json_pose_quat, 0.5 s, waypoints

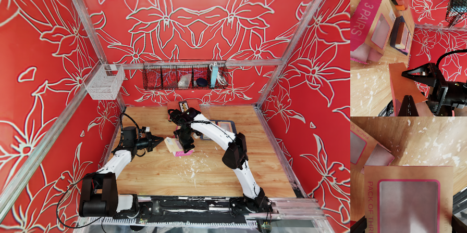R 286 32 150, -8 18 -98, -91 -41 0, 90. L 314 148 180, 38 -88 -30, 17 -25 95, 0. Camera -135 55 868, 67 1 -74, -3 -100 -4
{"right": {"position": [0.286, 0.032, 0.150], "rotation": [0.053, -0.835, 0.541, 0.083], "gripper": 0.090}, "left": {"position": [0.314, 0.148, 0.180], "rotation": [0.585, 0.783, 0.187, 0.100], "gripper": 0.000}}

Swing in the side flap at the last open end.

{"right": {"position": [0.285, 0.032, 0.150], "gripper": 0.086}, "left": {"position": [0.292, 0.124, 0.181], "rotation": [0.588, 0.782, 0.175, 0.107]}}
